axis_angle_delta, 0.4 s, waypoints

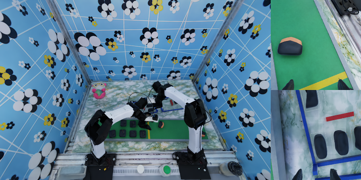R 364 -89 92, 0 23 -97, 100 -2 -1, 39. L 199 -43 106, -29 -64 -71, -94 34 8, 63. Camera -112 64 893, 63 0 -77, -1 -100 -1

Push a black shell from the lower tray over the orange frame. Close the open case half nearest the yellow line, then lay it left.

right position: 3.4 0.8 -1.7; rotation: -0.34 0.03 0.94 8.3; gripper: 3.8
left position: 2.4 -5.3 -1.2; rotation: -0.22 -0.97 0.04 3.9; gripper: 6.3
